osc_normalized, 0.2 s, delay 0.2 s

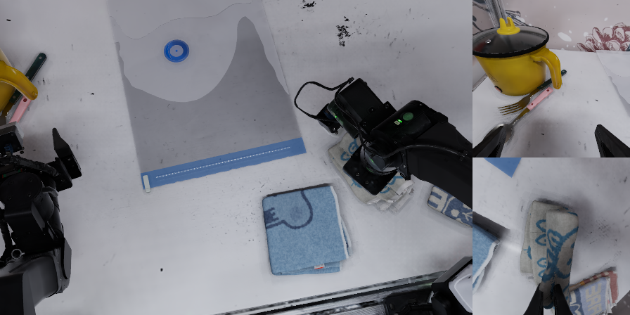R 240 -225 91, 19 -14 -97, 58 -78 23, 9. L 374 328 102, 94 14 -31, 15 -99 2, 91. Camera -50 60 1046, 34 -6 -94, -18 -98 0

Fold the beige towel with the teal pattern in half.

[-0.025, 0.039, -0.050, -0.119, -0.059, 0.008, 1.00, 0.000, 0.000, 0.000, 0.000, 0.000, 0.000, -1.00]
